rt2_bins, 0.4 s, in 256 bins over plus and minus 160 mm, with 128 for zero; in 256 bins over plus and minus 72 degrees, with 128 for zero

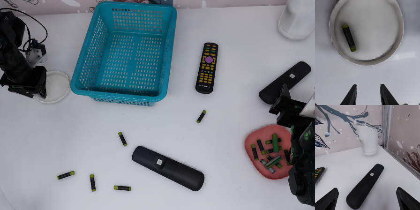R 365 -343 127, 96 -23 -16, -25 -96 -10, 87. L 393 361 67, -6 -2 -100, -10 -99 3, 32. Camera 10 -15 724, 47 4 -88, 3 -100 -3

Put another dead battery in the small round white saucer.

0 128 128 128 128 128 128 0 49 92 151 127 127 79 156
